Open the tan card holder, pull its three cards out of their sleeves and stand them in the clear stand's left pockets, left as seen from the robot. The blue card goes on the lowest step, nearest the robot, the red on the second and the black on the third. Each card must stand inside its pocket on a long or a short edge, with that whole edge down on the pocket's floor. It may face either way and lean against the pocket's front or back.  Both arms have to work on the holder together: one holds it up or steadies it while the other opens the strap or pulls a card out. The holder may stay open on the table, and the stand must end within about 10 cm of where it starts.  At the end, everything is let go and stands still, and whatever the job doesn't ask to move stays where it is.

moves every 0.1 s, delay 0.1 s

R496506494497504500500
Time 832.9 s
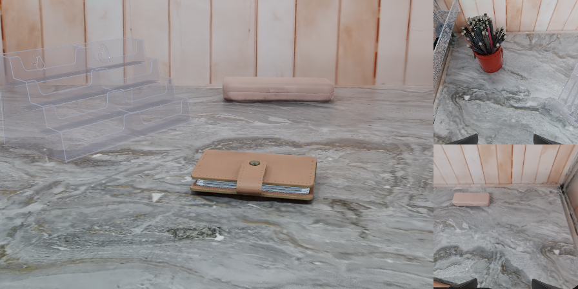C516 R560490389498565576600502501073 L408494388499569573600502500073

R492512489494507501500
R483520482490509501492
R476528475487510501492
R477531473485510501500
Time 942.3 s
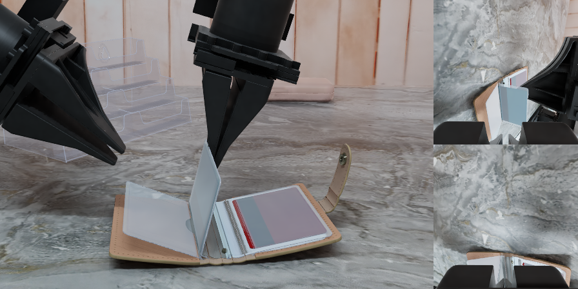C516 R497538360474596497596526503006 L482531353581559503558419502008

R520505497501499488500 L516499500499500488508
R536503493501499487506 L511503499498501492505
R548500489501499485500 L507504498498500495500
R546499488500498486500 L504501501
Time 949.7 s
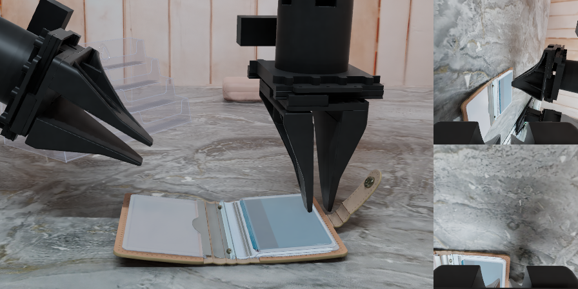C516 R517544358500600502599500512012 L486531353588548503548412504013

R491504491497504497500 L504503503502498500500
R489504491497503498500 L505504503502497499500
R485504492497502501500 L505505503502496499500
R481505493497501503500 L504507504502496500500
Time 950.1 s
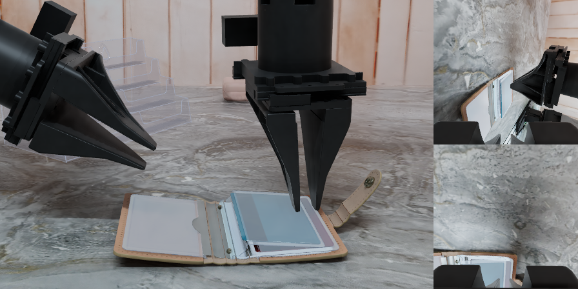C516 R514543357503600502599497512012 L487532353588547503547412504013

R482504494496500513500 L504507504502495500500
R483503496495499523500 L505506505503495500500
R490502496494499528500 L504506505503495500500
R498499495494498530500 L504506505502496500500
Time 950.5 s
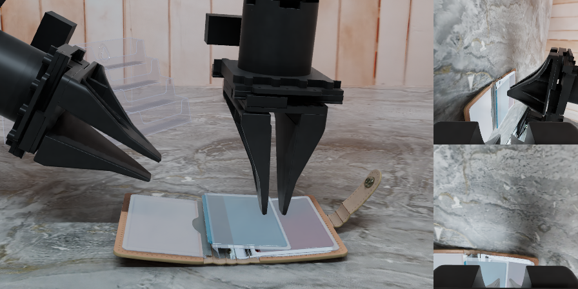C516 R509544357490599500599510513012 L488534353588547505547412505013

R505499494494500526500 L504506505502496500500
R511501493495501521500 L505506504502496500500
R510502493496501512500 L506506503502496500500
R509502492497500505500 L507506504502496500500
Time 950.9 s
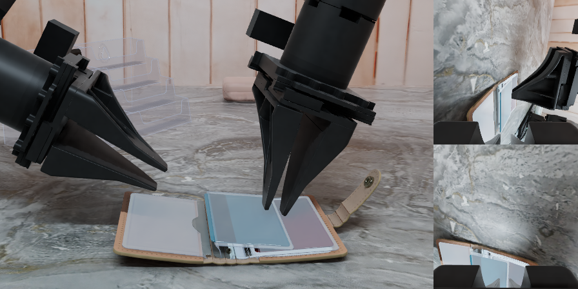C516 R509543357462593496592538509012 L489536353588547506547412506013

R509503492 L508505505502497500500
R510503493 L508505506502497500500
R510503493 L509504506502497500500
R510504493498500498500 L510502507503497500500
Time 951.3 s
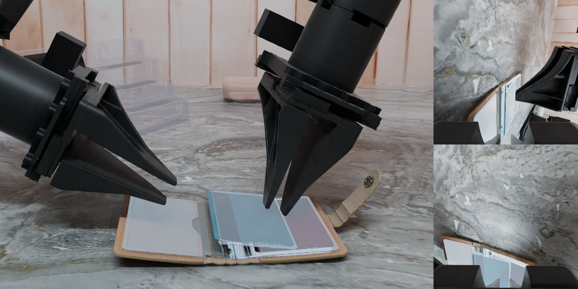C516 R509543357459591496590542510012 L490538352587548506548412507013

R510504493498500497500 L511501508503497499500
R509503493498500497500 L512500510504497499500
R508503493497500496500 L512500511504497499500
R509503493497500496500 L513498511504498499500
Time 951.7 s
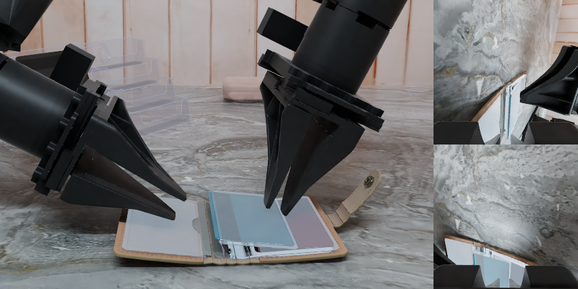C516 R509543357457590497590543510012 L492541351587549506549413508013

R508503494497500496500 L511497510504498498500
R507503494498500496500 L509497509504498498500
R507503495498500496500 L507497508503498499500
R506503495498501496500 L506496508503498499500
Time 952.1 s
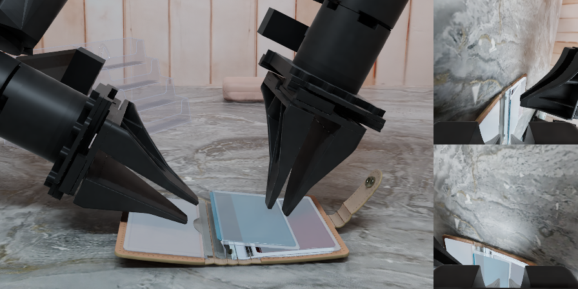C516 R509543356457590496590543510012 L494542352587549506549413508013

R506503495498501497500 L505496508503498499500
R505503496498501497500 L504497508503498499500
R505503496498501497500 L504497508503498499500
R504503497498501497500 L504496507503498499500
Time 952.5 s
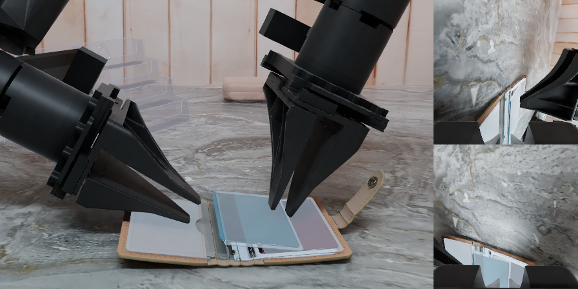C516 R510543356458591496590542510012 L494542352587549506549413507013

R504503497498500497500 L503496505502498499500
R504503497498500497500 L502497503
R504503497498501498500 L501499501
R504503497498501498500
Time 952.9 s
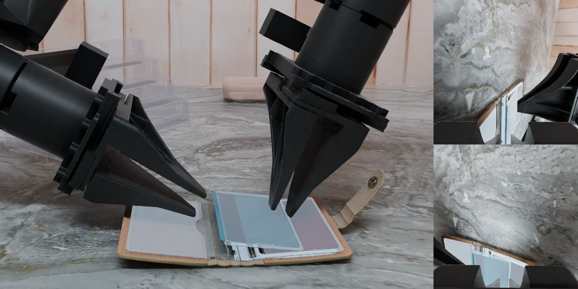C516 R510543356458591496590542510012 L495541354587548509548412507013

R504503497498500498500
R504503497498500497500
R503503497498500498500
R504503497498500498500 L501501499500501500500
R504503497498500498500 L503502498500502500500
R503503497498500498500 L505503498
R503503497 L507504499500503500500
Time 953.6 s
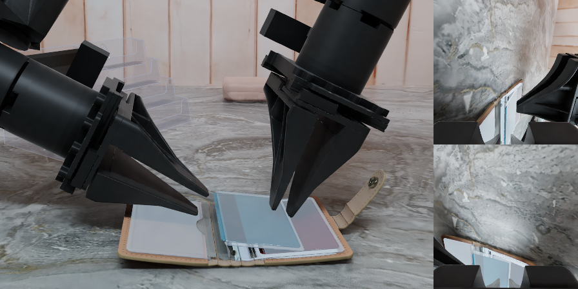C516 R510543356458591496590542510012 L496541354587548509548412506013

R503503497 L507504500
R503503497 L506504500
R503503497 L504503499
R503503497 L502502499
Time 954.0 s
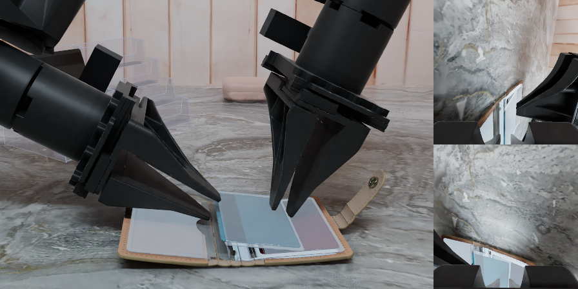C516 R510543356458591496590542510012 L498542354587548507548412505013

R503502497
R503503497
R503503497
R503503497
R503503497
R503503497
R503503497
